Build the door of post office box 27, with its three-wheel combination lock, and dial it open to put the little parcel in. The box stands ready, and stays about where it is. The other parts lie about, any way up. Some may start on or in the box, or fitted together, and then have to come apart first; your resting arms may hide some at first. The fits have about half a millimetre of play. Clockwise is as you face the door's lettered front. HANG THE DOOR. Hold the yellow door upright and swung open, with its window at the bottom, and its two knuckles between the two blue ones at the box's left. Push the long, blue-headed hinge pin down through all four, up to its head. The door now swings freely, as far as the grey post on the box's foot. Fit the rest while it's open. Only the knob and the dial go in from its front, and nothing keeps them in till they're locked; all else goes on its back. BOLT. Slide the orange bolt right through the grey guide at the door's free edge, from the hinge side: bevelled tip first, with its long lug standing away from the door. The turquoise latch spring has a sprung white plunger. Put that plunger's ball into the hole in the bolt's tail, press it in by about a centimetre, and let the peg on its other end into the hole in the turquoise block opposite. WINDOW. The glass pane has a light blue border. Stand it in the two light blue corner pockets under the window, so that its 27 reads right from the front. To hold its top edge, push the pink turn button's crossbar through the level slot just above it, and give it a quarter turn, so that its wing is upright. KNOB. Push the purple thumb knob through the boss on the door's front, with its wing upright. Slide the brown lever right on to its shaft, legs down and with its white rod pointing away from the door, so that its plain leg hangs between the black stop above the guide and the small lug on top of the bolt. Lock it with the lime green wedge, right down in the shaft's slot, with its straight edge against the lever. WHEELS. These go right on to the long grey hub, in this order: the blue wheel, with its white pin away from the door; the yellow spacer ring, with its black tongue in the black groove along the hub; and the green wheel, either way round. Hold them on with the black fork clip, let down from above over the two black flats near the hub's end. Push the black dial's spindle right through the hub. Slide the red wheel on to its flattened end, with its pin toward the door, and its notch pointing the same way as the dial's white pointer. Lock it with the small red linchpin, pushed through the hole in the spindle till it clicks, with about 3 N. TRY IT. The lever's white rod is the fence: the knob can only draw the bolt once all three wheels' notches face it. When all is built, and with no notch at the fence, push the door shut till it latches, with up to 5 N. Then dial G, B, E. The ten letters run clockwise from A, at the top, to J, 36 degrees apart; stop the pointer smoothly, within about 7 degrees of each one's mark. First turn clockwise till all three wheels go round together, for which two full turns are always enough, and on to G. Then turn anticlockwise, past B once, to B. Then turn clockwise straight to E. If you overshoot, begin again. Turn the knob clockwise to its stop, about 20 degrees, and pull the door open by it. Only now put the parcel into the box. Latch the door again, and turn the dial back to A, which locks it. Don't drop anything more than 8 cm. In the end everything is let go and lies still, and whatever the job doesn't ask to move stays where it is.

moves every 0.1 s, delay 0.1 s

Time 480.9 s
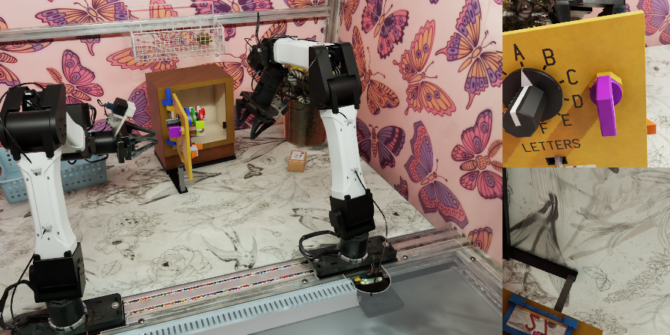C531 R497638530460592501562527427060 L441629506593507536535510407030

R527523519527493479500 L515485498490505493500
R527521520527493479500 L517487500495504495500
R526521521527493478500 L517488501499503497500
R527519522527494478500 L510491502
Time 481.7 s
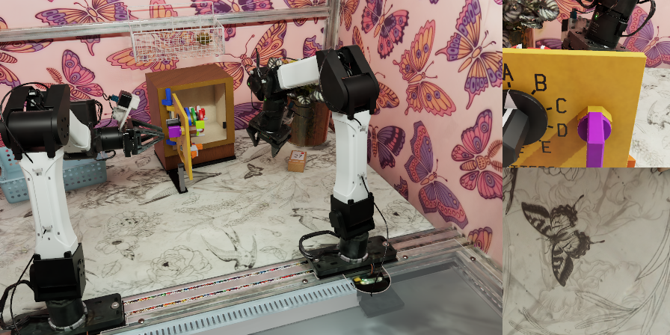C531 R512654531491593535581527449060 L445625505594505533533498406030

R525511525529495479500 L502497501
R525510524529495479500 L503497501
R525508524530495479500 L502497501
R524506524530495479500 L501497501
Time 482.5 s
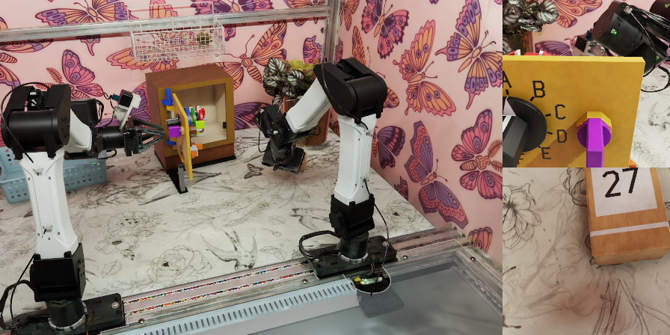C531 R525667534510573567594514470060 L446625505595504532532500405030

R514496518520500488500
R514497516517501489500
R516501512515502489500
R514501510512502490500
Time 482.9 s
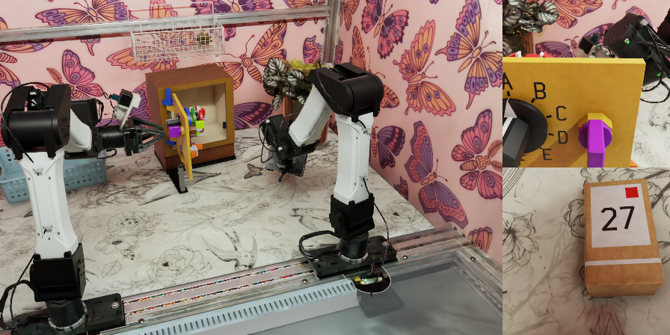C531 R527668537513561578597510477060 L446625506595504532532500405030

R514500509512502491500
R516499507512503491500
R517501505511503491500
R516501505510503492500
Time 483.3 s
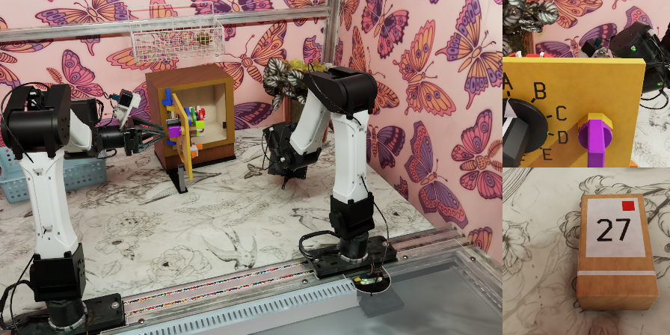C531 R529669538514553584598505480060 L446625506595504532532500405030

R514499506509504493500
R512498505507504495500
R511498504506505496500
R511499502504505496500
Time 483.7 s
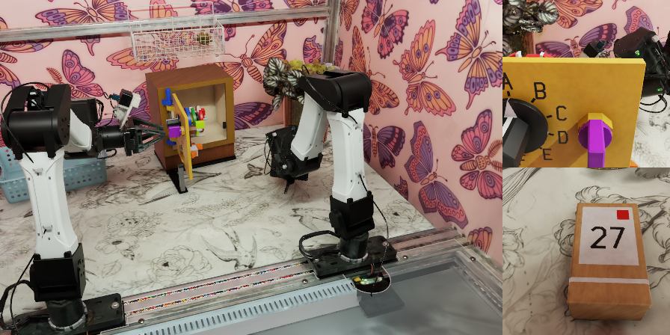C531 R530669539514549586598504482060 L446625506595504532532500405030

R511501501503505496500
R511503500502505496500
R511503499502505496500
R510503499501504496500
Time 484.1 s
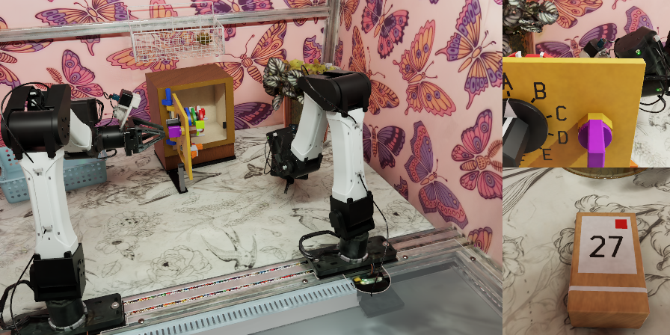C531 R530669539516547587598503481060 L446625506595504532532500405030

R507501500501503498500
R504499501
hold
hold
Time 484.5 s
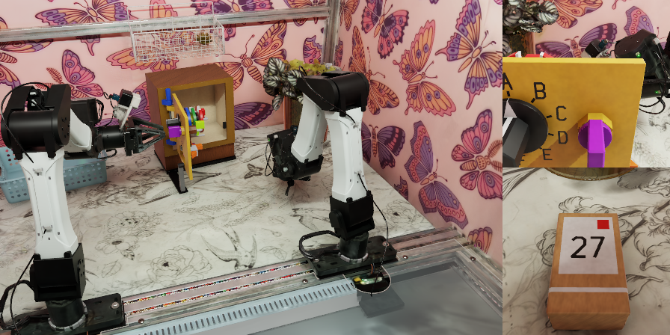C531 R533669539520545587597501477060 L446625506595504532532500405030

hold
R499502499
R499502499
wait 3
R499502503 L504501501501500499500
R500504506 L507502502502500498500
R500507512 L513503502503500497500
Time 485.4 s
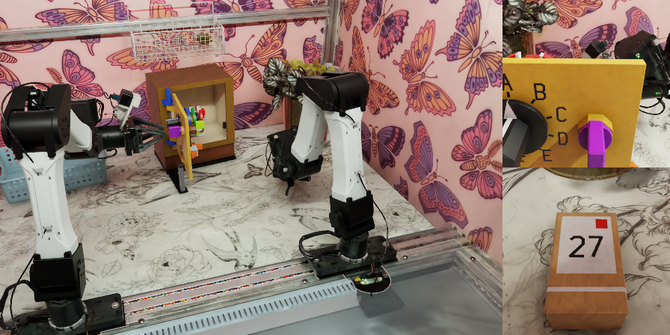C531 R533670539520545587597500477060 L447625506595504532532500405030

R500506519 L515504502504500497500
R498503524502497502500 L513504501503500497500
R496500525503497502500 L509502501
R495498522503497502500 L505501500
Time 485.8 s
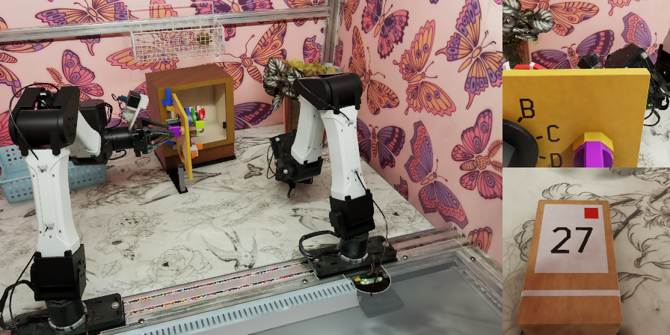C531 R536675543522547585597498476060 L452625507595500531531502405030

R493497519503497502500 L504501499
R494497516503497502500 L504503499
R495497515503497502500 L504504500
R496498515502498502500 L503505500
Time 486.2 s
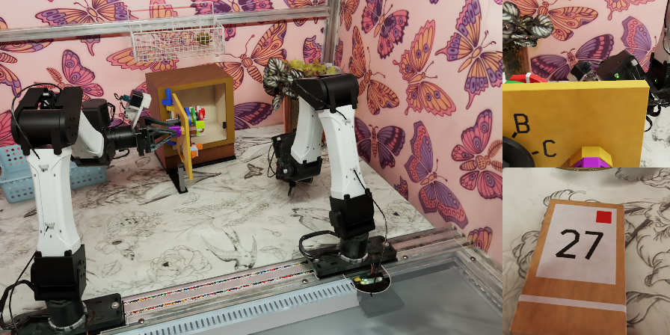C531 R536676546521547586597498477060 L453624507595499530530503405030

R495496514503498502500 L502505500
R495496513502498502500 L501504500
R496497511502498502500 L500504499
R496496510502498502500 L500503499
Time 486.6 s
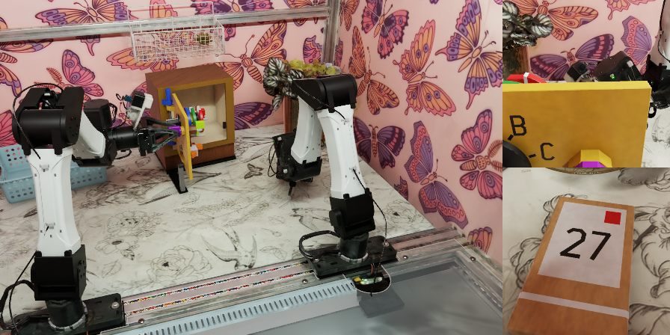C531 R536676549521546586597499477060 L454625507595499531531503405030

R495496508 L499503499
R495496507 L500504499499499500470
R495496507 L500504499499499500470
R495496506 L500504499499500500488
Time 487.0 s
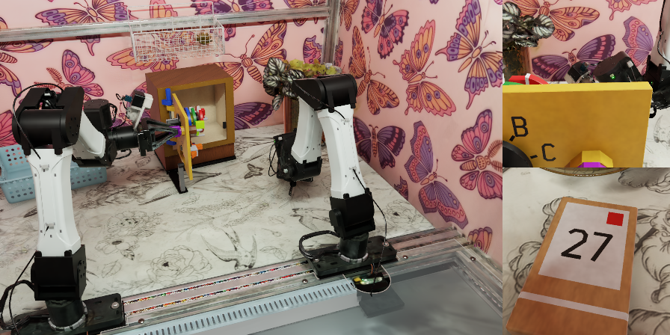C531 R536676549520546586597500477060 L454625507595499531531503405010

R496496506 L499503499498500500493
R497497504 L499503499498500500493
R499498502 L499503499498500500493
R499500501500500500460 L499503499
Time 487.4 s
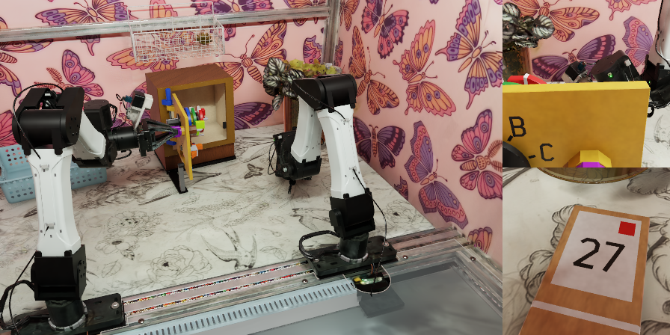C531 R535675551519545587598501479060 L454625507595499531531504405008

R500500500500500499460 L500503499
R500501499500500499460 L499503499
R501501499500500499460 L499503499
R501500499500500500460 L500503499
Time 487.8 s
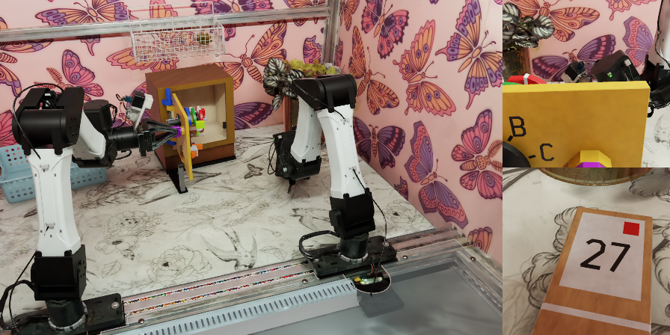C531 R535675551518545587598501479048 L454625507595499531531504405008

L499503500
L499503500
L500503500
L500503500
L500503500
L500503500
L500503500
L500503500
R500500499499500500526 L500503500
R500501499499500500526 L500503500
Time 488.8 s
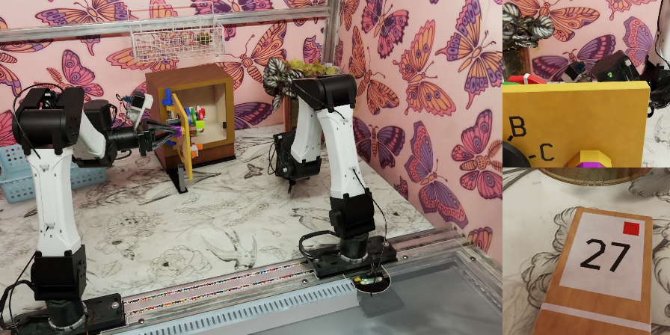C531 R535675551518545587598501479048 L454625507595499531531504405009

R500500499499500500524 L500503500
L500503500
L500503500
L500503500
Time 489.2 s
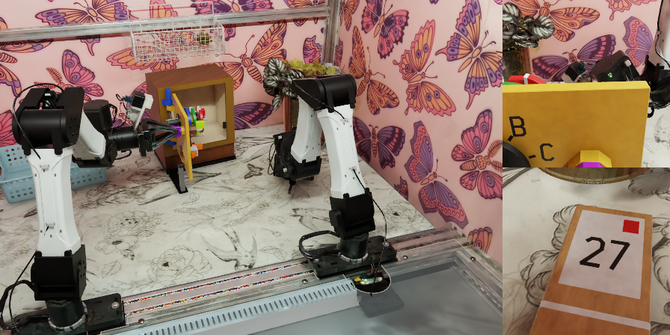C531 R535676551519546587598500479073 L454625507595499531531504405009

L500503500
R499498501 L500503500
R499497501 L500503500
R500498504501503500500 L500503500
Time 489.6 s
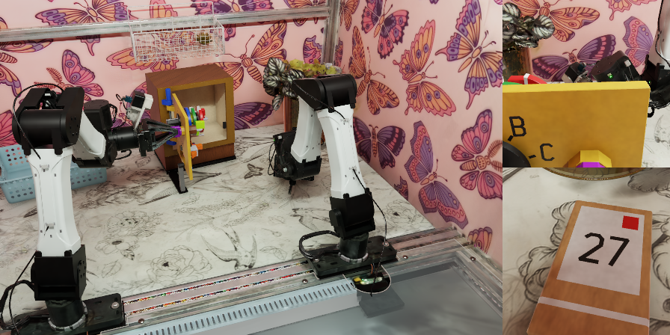C531 R535676550519546587598500479073 L454625507595499531531504405009

R500498506501506500500 L500503500
R501498509501510500500 L501503500
R502498512502512500500 L500503500
R504501511501513500500 L500503500
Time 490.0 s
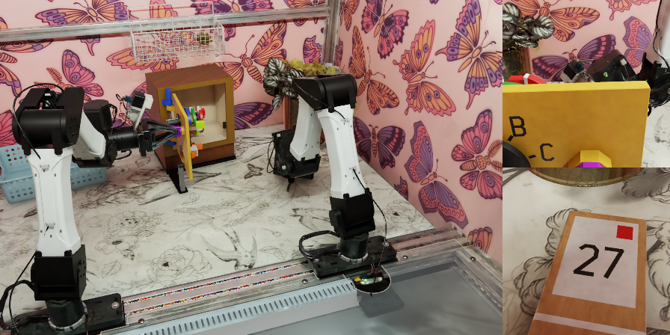C531 R536675552522546586597501474073 L454625507595499531531504405009

R504506505499510499500 L500503500
R505510503498510499500 L500503500
R505511503497511498500 L500503500
R503510503498509498500 L500503500
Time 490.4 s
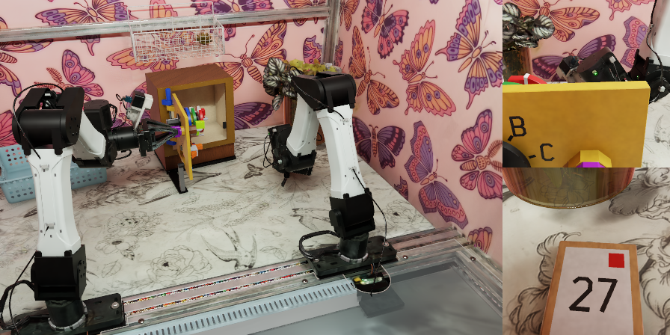C531 R537673555530545585594503466073 L454625507595499531531504405009

R501509502498506498500 L500503500
R502510498498504498460 L500502500
R501511498498503498460 L500503500
R500509499499502498460 L500503500
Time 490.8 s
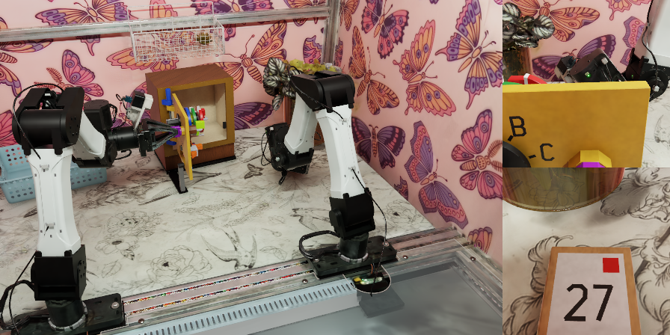C531 R537673556534545583592503461047 L454625507595499531531504405009

R500509499499502498460 L501502500
R500509499499501498460 L501503500
R500509499498500499460 L500503500
R500509498497500499490 L500503500
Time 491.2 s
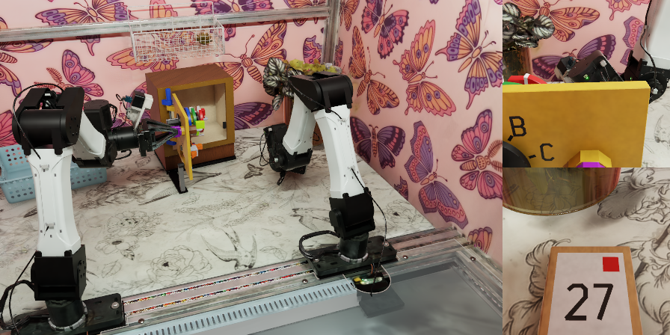C531 R537673557536543583591503459047 L454625507595499531531504405009

R500509497496499499490 L500503500
R499509496496499499490 L500503500
R499509496496498499490 L500503500
R499509496496498499490 L500503500
R499509496496498499490 L500503500
R500509496496498499490 L500503500
R499509496496498499490 L500503500
R499505495496498499490 L503503501499498500492
R499502494496498499490 L506503502499495500492
R497496491496496499490 L512502505498490500492
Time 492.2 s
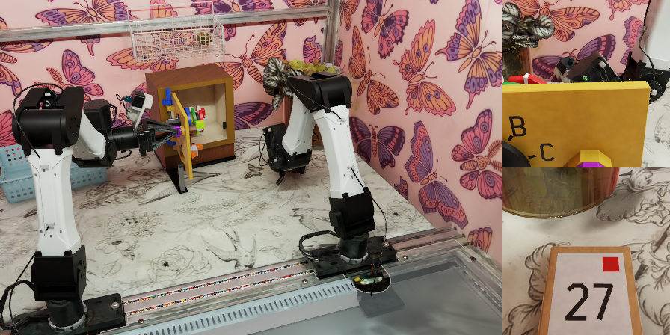C531 R537673557537542583591503458047 L454625507595499532532504405009

R495489489496494499490 L518502508498485499492
R494483484496489499490 L525502512498480499492
R494478482497485500490 L527502515498476499492
R492474484500480500490 L527501518498474499492
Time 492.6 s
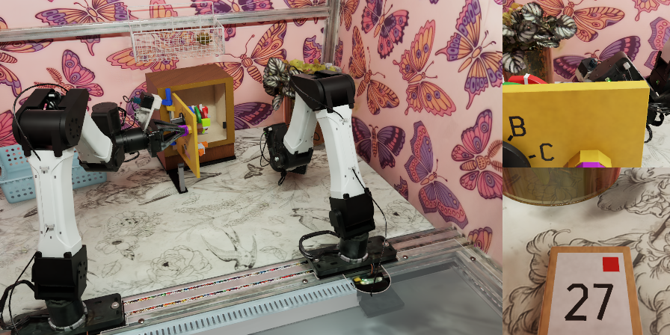C531 R537673552532547582593499464047 L460625510587499549549504413009

R490471487502477501490 L526501520498473499492
R487469489505474501490 L524501522498473498492
R486466492507473502490 L523501523498472498492
R484463493509472503490 L521501524498472498492
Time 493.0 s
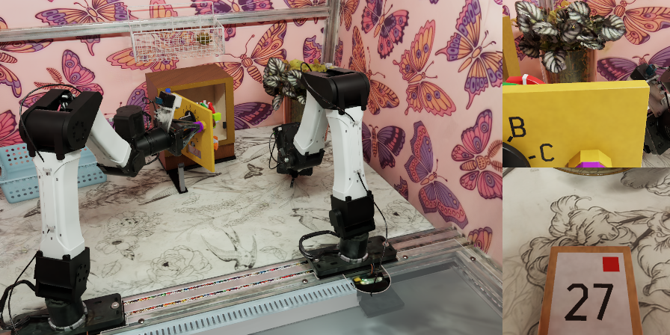C531 R535672545516553583599497483047 L467625515574499568568504426009

R482459494510472504490 L520500527499472498492
R482457494511471504490 L519500530499473498492
R482457493511471504490 L518500531499472498492
R482461491510471503490 L515501531498472498492
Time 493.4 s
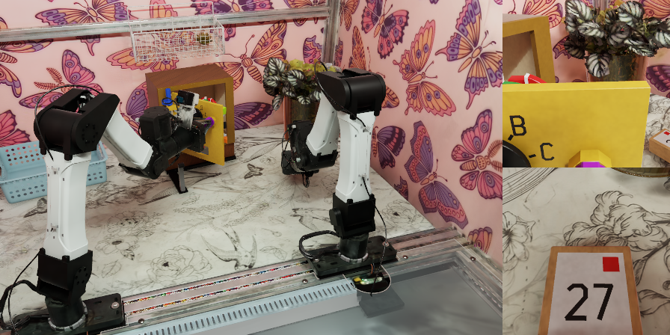C531 R533667540494553584600500508047 L474625522552498585585503448009

R482464488509471502490 L513501532498472499492
R483469487508473501490 L511501532499472499492
R485471487508475501490 L509501532499472499492
R487475489508480501490 L507501532499472499492
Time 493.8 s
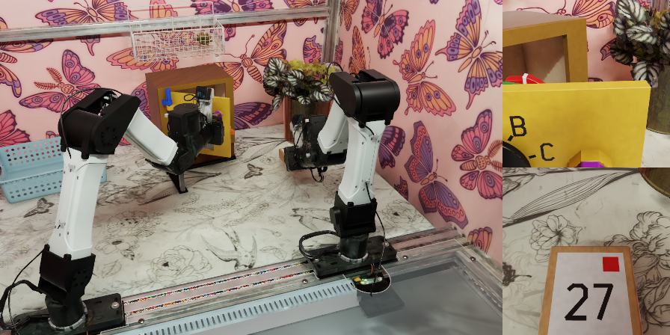C531 R530661537473551582595502530047 L478625532527498596596503473009

R489477491508484501490 L505501531499472499492
R491479495508489501490 L503501521499480499492
R494479499508492501490 L501501518499483499492
R497479501508495501490 L501501516499485499492
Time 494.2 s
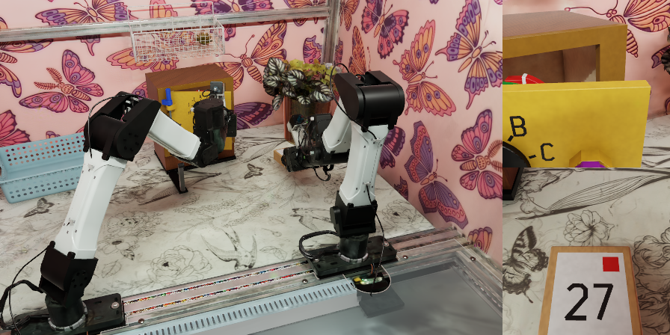C531 R528661534462552577590503543047 L479625541502499600600503498009

R498478503509497501490 L502501518500484499492
R499477504509498501490 L501501514500487499492
R499476505510498502490 L501502510500489499492
R499479504509499502490 L501502509500490499492
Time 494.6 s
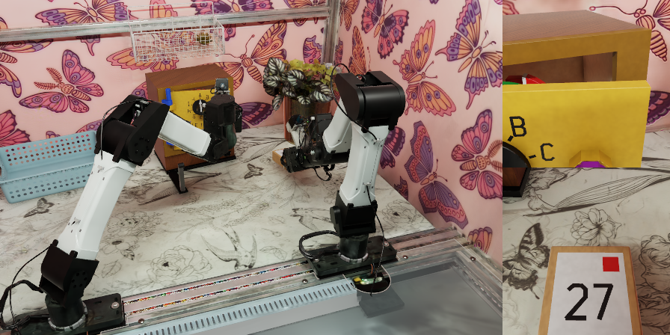C531 R527660533460551576589503545047 L479625545488499599599503512009

R500487503506499501490 L502502510500490499492
R499493502504500500490 L501502510500491499492
R500496502 L502502507500493499492
R500498501 L502502506501493499492
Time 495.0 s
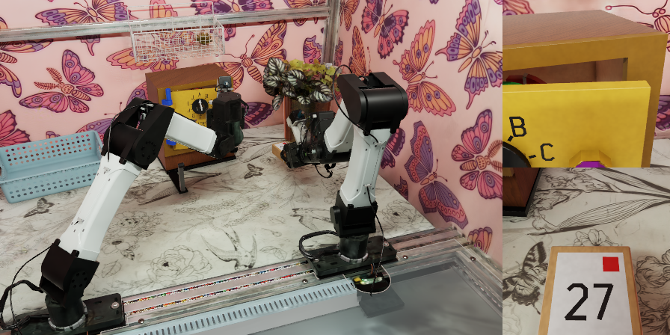C531 R527656534459546578589501546047 L479625548479500598598503521009

L502502507501493498492
L502502506501494498492
L502502503501497499492
L503502501
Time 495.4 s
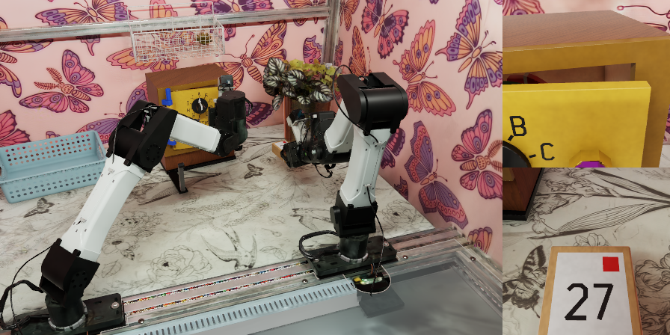C531 R527655534459545579589500546047 L478625550474500597596503526009

L503502501
L503502501
L503502501
L503502501
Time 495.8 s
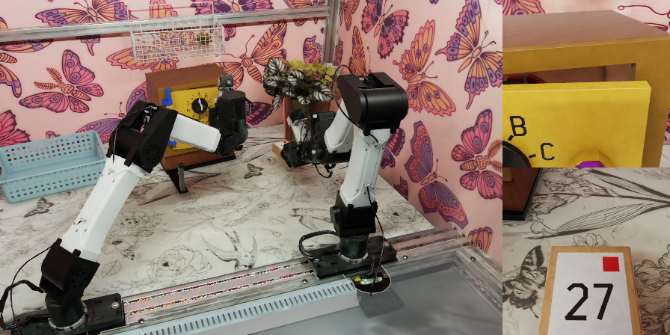C531 R527655534459545579589500546047 L478625550473500596596503527009

L503502501
L503502500
L503501500
L503501500
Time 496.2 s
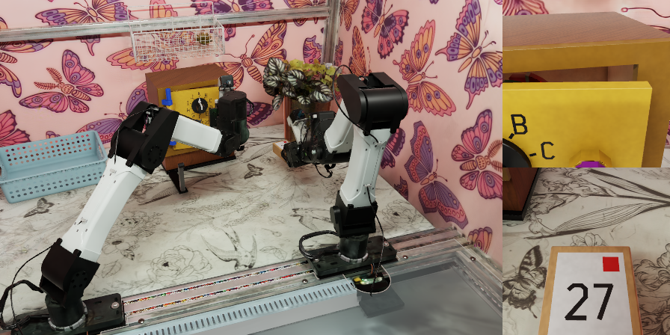C531 R527655534460545580589500545047 L478625550472499596596502528009

L502502500
L502502500
L502502500
L502501500
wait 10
L501501502499499500492
L500501503499498500492
L498501505500496500492
L497501506500496500492
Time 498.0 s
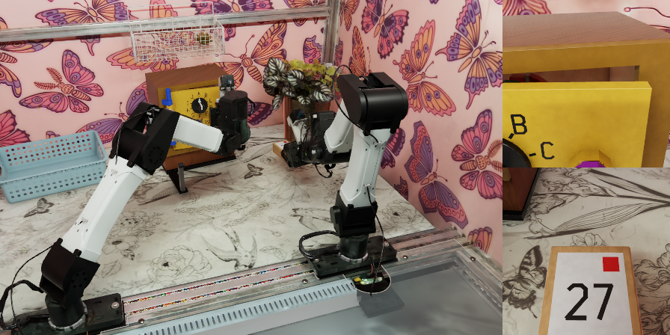C531 R527655534460545580589500545047 L478625551470499595595502530009

L496501506500496499492
L496501507499496500492
L495501508499495500492
L495501509500494500492
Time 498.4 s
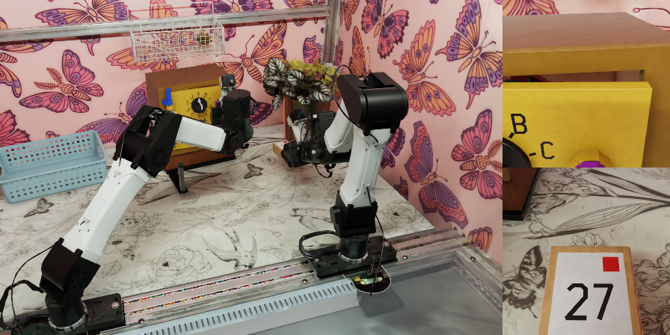C531 R528655534460545580589500545047 L478625552465499594594502535009

L495501510500494499492
L494501510500495500492
L493501509499496500492
L500500500500500500492
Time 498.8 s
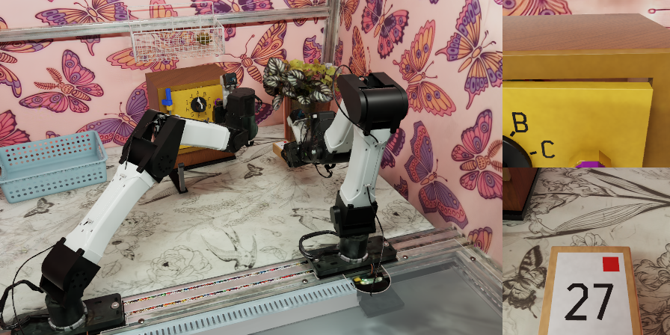C531 R528655534460545580589500545047 L477625554458499591591502542009

L500500500500500500492
hold
hold
hold
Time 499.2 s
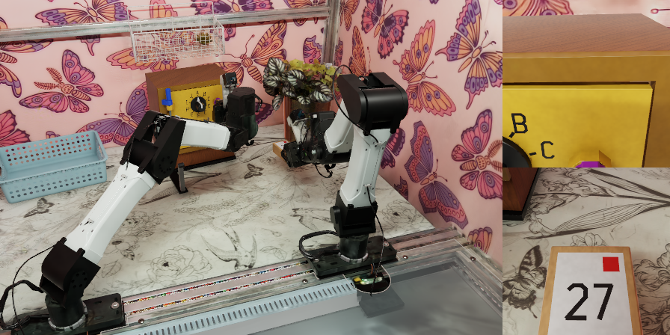C531 R527655534460545580589500545047 L477625555458499591591502542009

hold
L499500501
L497500502500498500492
L495500503
L494500504
L493500503
L492500504
L491500504500498500492
L491500504
L490500505
L489500505
L489500506
L489500506
L489500506
L490500505
L491500505
L491500505
L491500505
L492500504
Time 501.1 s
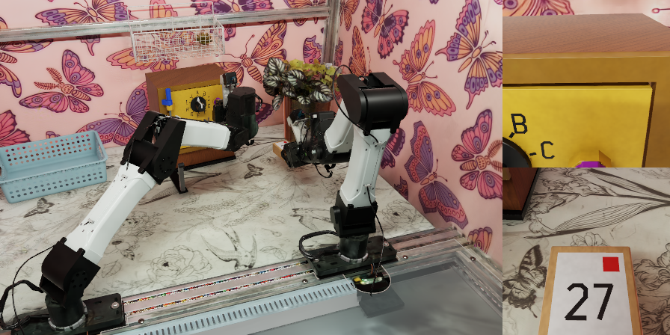C531 R528655534460545579589500545047 L477625555457499590590502543009

L492500503
L493500503
L493500503
L493500503
L500500500500500500492
hold
L500499499
hold
L500499498
L500498497
L500497496
L499497496
L503498495
L506498494500501500492
L506497494
L508497493
L509497492
L510497491500502500492
L511497491
L512497490
L513497490
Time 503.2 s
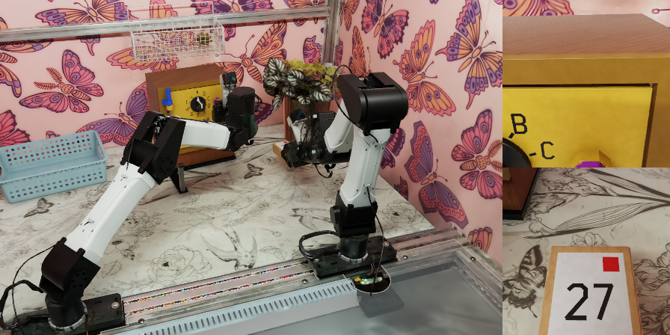C531 R528655534460545579589500545047 L477625555457499591590502543009

L513497490
L513497490
L513497490
L513497490
L512497491
L511497493
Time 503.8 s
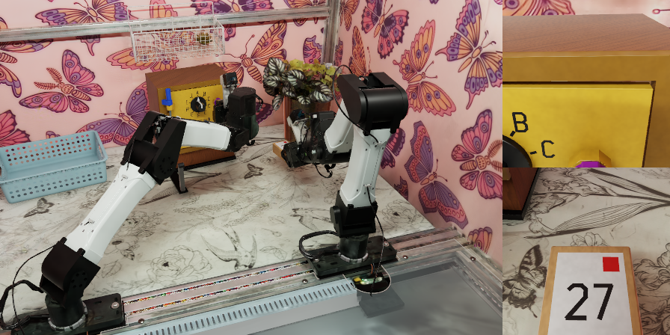C531 R528655534460545579589500545047 L477625554457499590590501543009

L511497493
L511497493
L512497492499503501492
L514497491499503501492
L517497490499504501492
L519496490499504501492
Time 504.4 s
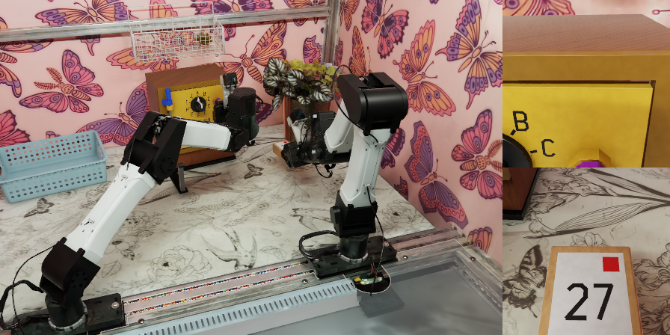C531 R528655534460545579589500545047 L477625554457498590590501543009

L520497489499504501492
L521496488499505501492
L521496488499505501492
L521496489499505501492
L521496489499504501492
L521496489499504501492
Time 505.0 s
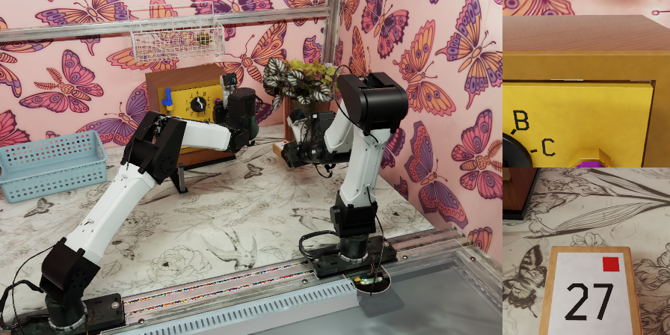C531 R528655534460545579589500545047 L477625554457498590590501543009

L521496489499504501492
L521495489499504501492
L521495489499504501492
L521495489499504501492
L517495491499503500492
L512496493
L506496495500501500492
L501496497
L498496498500500500492
L496498499
L497498499499499501521
L497498499499499501521
L497496499499499501517
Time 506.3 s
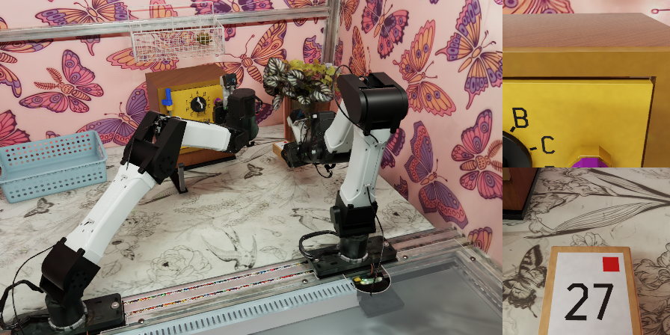C531 R528655534460545579589500545047 L477626554458499591591503542020

L497487499504499497500
L496480499506499496500
L496478499507498495500
L496478499507498495500
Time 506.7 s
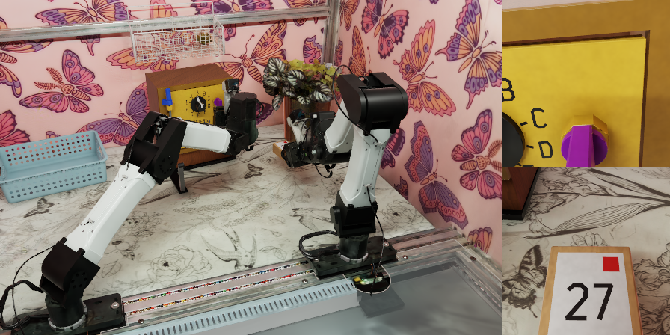C531 R528655534460545579589500545047 L477630554458502591591508542028

L496479499507498495500
L497481498506499496500
L499483496505499497500
L503486489503499498500
